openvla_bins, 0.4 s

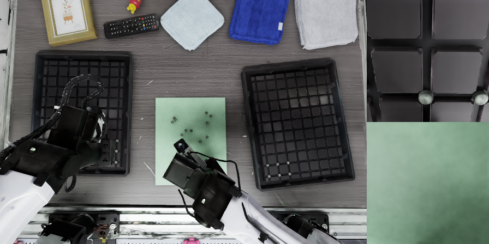R 53 149 581, -1 8 100, 81 -58 5, 19. L -226 81 564, -1 7 100, 100 1 1, 7. Camera 609, 1 -7 -100

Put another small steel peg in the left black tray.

128 128 128 128 128 127 55 128 128 128 128 128 128 0
